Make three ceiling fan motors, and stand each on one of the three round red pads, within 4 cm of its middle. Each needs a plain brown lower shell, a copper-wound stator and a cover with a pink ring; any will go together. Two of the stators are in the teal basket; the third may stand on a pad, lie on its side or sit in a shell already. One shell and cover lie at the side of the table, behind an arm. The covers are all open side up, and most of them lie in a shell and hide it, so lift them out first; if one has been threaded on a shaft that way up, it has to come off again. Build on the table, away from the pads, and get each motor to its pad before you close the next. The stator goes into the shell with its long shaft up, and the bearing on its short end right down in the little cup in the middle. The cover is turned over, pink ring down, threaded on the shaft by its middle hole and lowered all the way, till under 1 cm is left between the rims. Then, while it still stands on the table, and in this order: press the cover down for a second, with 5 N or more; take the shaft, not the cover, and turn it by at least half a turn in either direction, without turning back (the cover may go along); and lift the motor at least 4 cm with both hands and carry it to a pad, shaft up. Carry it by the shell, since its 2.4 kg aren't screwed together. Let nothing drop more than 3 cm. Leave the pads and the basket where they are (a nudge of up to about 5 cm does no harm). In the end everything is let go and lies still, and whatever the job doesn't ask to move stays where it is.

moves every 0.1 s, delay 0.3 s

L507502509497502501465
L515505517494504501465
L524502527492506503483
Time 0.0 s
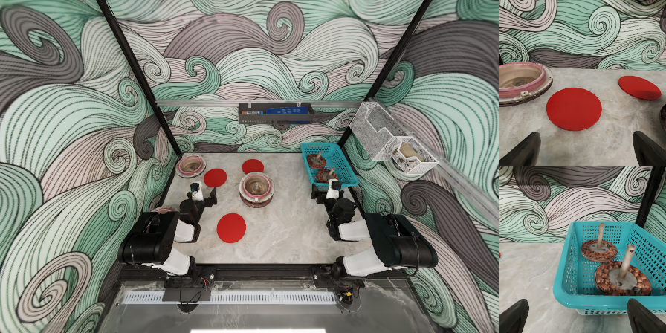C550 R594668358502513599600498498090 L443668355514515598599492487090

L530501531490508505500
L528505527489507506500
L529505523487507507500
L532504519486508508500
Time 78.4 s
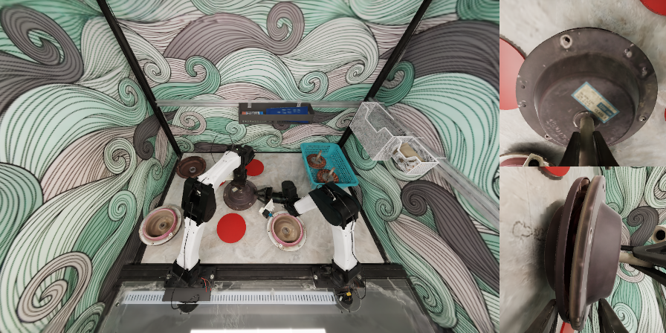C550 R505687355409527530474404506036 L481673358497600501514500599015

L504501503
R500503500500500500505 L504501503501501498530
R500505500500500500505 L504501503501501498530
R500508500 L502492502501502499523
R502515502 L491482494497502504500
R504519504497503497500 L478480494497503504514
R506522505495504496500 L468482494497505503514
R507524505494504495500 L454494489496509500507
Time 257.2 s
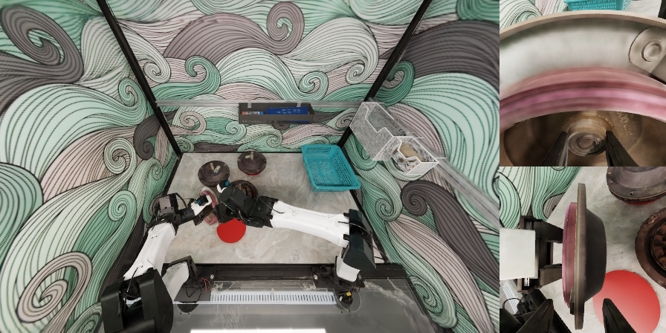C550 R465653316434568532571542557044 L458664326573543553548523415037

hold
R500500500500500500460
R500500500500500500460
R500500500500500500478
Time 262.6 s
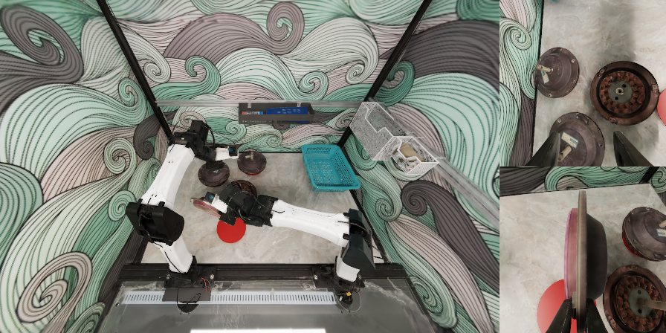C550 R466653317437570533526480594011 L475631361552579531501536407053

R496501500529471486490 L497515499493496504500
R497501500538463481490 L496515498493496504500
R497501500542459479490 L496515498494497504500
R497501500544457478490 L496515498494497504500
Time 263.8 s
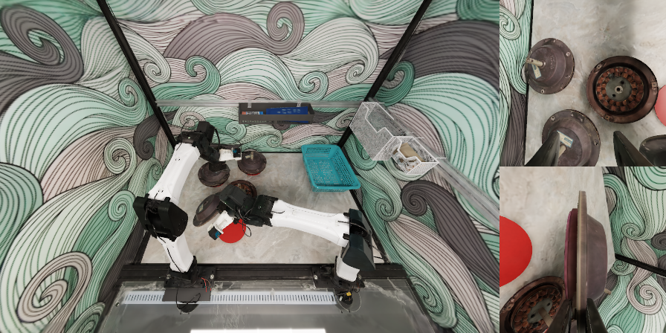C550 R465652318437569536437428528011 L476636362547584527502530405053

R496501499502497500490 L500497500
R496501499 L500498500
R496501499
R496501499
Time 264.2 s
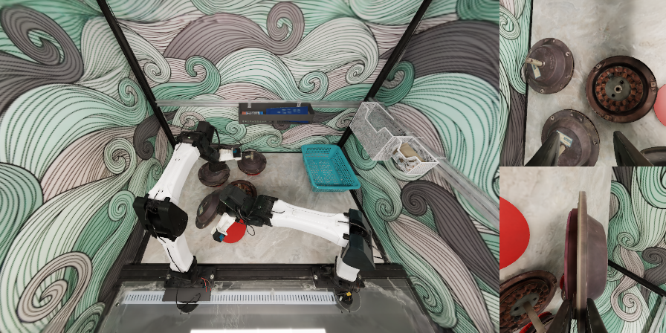C550 R465652318437569536430429513011 L476636362547584527502530405053

R496501499
R497501500
R497501500
R497501500
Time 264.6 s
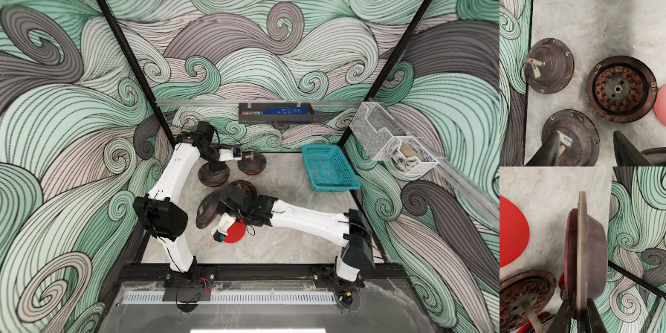C550 R465652318437569536430429512011 L476636362547584527502530405053

R497501500
R497501501
R497501501
R496503509498500504490
R495505516496499508490
R496508529494498513490
R498510540493498518490
R502513544493497520490
R504513542493496521490
R500508524494494518490
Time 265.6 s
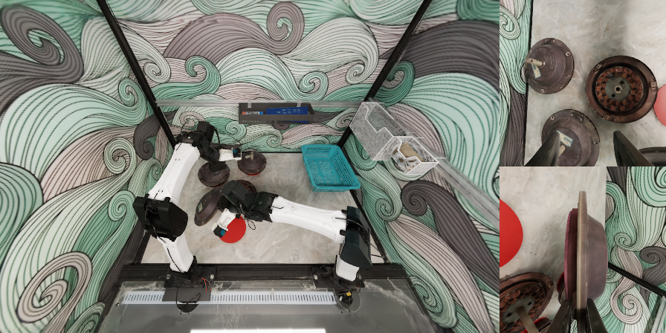C550 R465653326431564533437424515011 L476636362547584527502530405053

R500501518495491520490
R502495518497489523490
R497491508498487522490
R503491510499486523490
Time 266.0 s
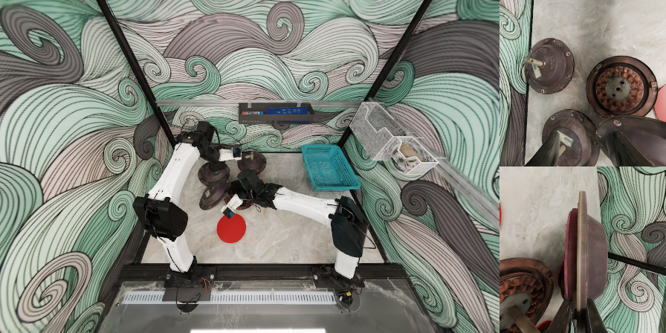C550 R470658341426558534446418522011 L476636362547584528502530405053

R511492515500487523490
R510492509500487520490
R517493510502487520490
R521493508503485521490
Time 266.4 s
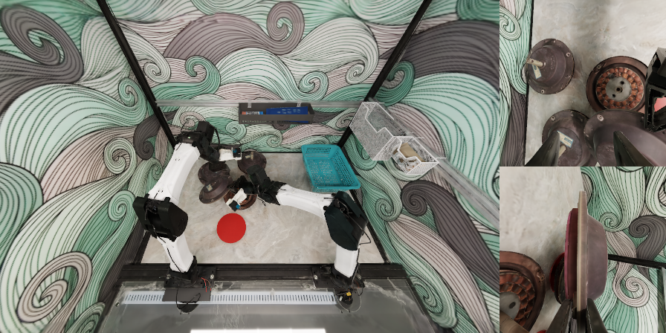C550 R472658348416546529459411521011 L476635362547584528502530405053

R517492500503484520490
R522494497505483519490
R527495494506482519490
R525495490506482517490
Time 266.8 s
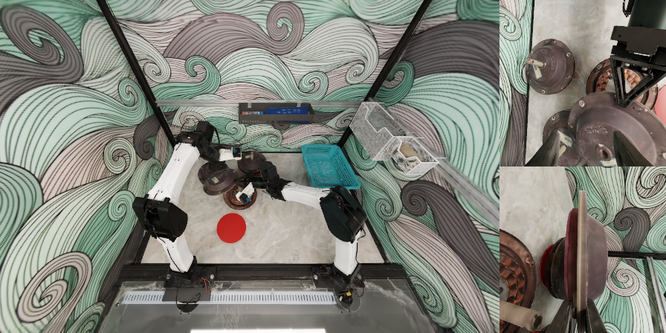C550 R481659359408529526475405519011 L476635362547584528502531405053

R530499487508481515490
R535503485509481514490
R533506482508481511490
R532514480507482509490
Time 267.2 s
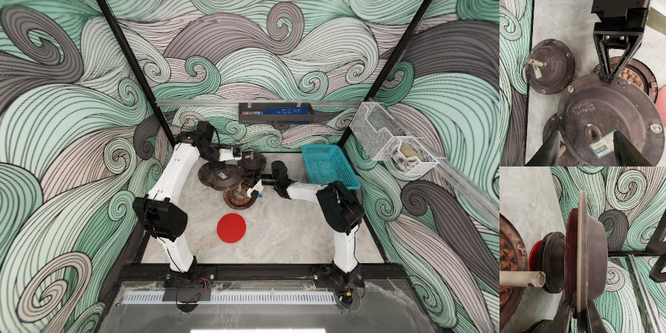C550 R489658364403514520488401512011 L476635362547584528502531405053

R528519478506484506490
R523521478503486504490
R515526479499489501490
R509529483496493499490
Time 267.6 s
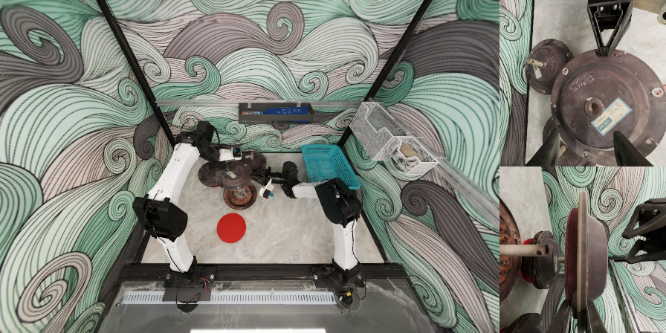C550 R499657364401501511499400500011 L476635362547584528502531405053

R506533488493497498490
R505533492491499497490
R505534495488501496490
R504534497487502496490
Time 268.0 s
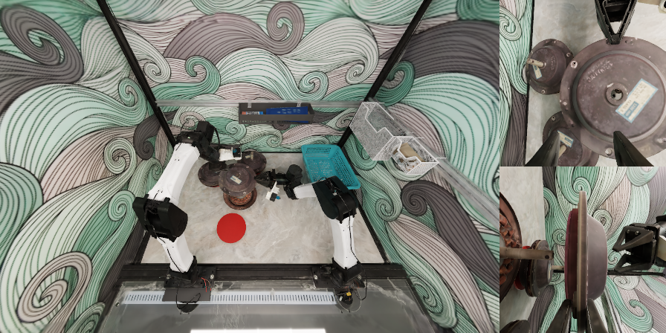C550 R503658359400495498505401488011 L476635362547584528502531405053

R504535498487503496490
R504537499486503495490
R504537499485503495490
R504535499485503495490
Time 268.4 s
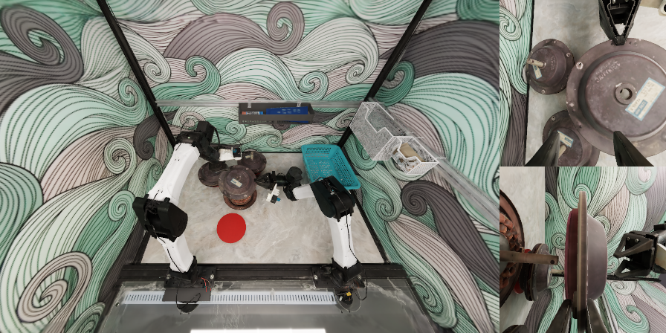C550 R503660358400494496506401485011 L476635362547584528502531405053

R504532499486504495490
R504529499486504495490
R504528500486504495490
R504528500486504495490
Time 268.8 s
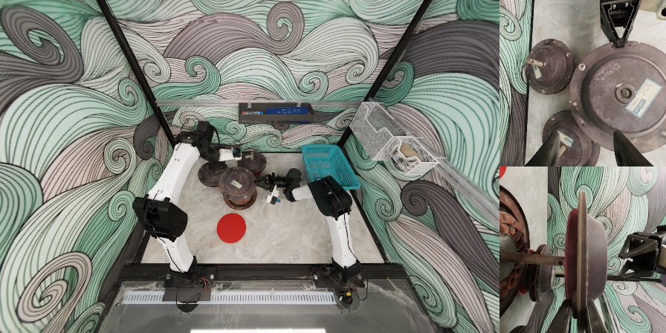C550 R503663358400495495506401486011 L476635362547584528502530405053

R504527500486504495490
R504525501487503496490
R502520503489503497490
R502513504492503498490
